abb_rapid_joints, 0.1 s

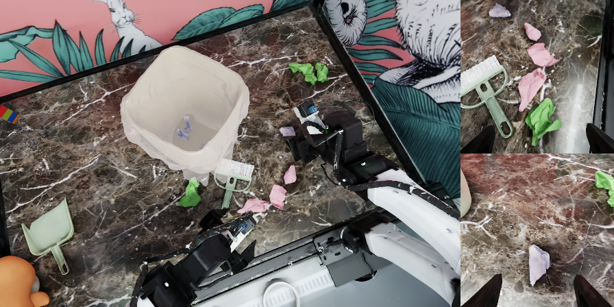R joints 2 66 24 -4 -5 -5, 304 -276 74, 69 12 -71, 17 -98 0, 74. L joints -67 78 34 1 0 3, 129 -31 84, 24 -68 -70, -94 -33 0, 91. Camera 131 -10 750, 26 -10 -96, -36 -93 0
T_ROB_R: MoveAbsJ [2.5,65.6,24.2,-3.8,-5.3,-5.4], vmax, fine, tool0;
T_ROB_R: g_MoveTo 73.9;
T_ROB_L: MoveAbsJ [-67.5,78.4,33.9,1.0,0.4,3.0], vmax, fine, tool0;
T_ROB_L: g_MoveTo 90.9;

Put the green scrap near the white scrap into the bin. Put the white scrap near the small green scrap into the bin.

T_ROB_R: g_MoveTo 74.4;
T_ROB_L: MoveAbsJ [-67.3,78.6,32.8,1.1,0.0,2.4], vmax, fine, tool0;
T_ROB_L: g_MoveTo 91.0;
